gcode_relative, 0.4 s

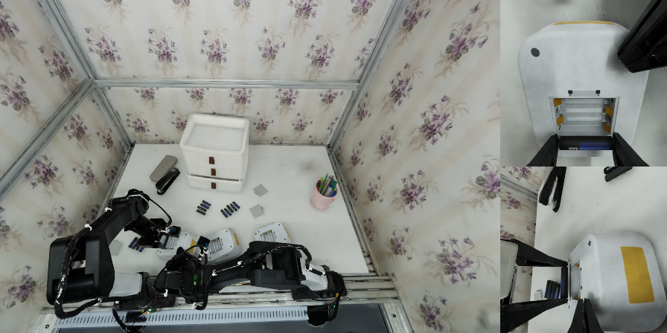R 138 197 65, 79 39 -47, -15 -63 -77, 0. L 183 265 50, -6 -33 -94, -98 17 0, 44. Camera -145 -16 882, 64 -7 -77, -6 -100 3

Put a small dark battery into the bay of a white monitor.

T2 G91 G1 X-0.1 Y0.0 Z0.1 A0.0 B0.0 C0.0 S33.1
